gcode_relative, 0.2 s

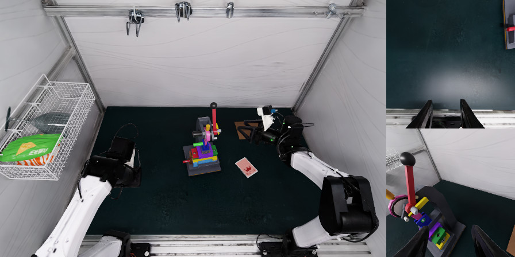R 418 -165 243, 59 79 -16, 73 -60 -31, 58. L 215 272 180, 34 0 -94, 1 -100 0, 40. Camera -121 56 877, 64 -1 -77, -1 -100 1

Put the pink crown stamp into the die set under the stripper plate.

T1 G91 G1 X-8.4 Y-12.9 Z-18.0 A-2.6 B-0.1 C-2.0 S68.5
T2 G91 G1 X0.0 Y0.0 Z0.0 A0.0 B0.0 C0.0 S40.0
